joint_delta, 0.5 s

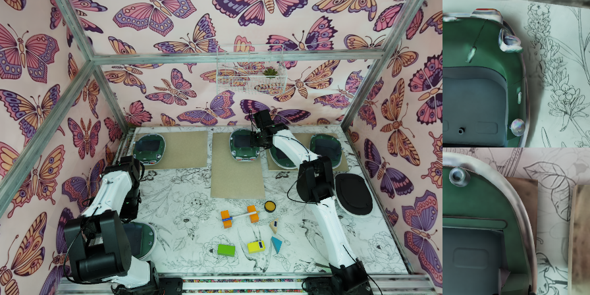R joints 21 150 137 -44 7 15, 600 -101 54, 55 9 -83, 7 -100 -6, 19. L joints 12 87 61 -67 -21 -87, 221 411 102, -12 33 -94, 99 15 -7, 43. Camera -116 61 883, 63 1 -77, -1 -100 -2

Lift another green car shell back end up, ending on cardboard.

R501513508507507499481 L500502500500500500501
